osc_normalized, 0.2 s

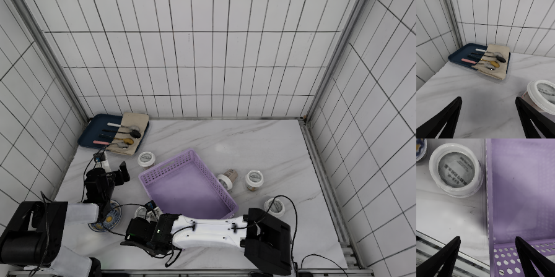R 141 75 82, 39 12 -91, 52 -85 11, 91. L 397 325 95, 92 17 -35, 19 -98 3, 92. Camera -116 -62 889, 64 0 -77, 0 -100 0

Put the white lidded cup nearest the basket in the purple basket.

[0.005, -0.011, 0.089, -0.001, 0.004, 0.001, -1.00, 0.000, 0.000, 0.000, 0.000, 0.000, 0.000, -1.00]
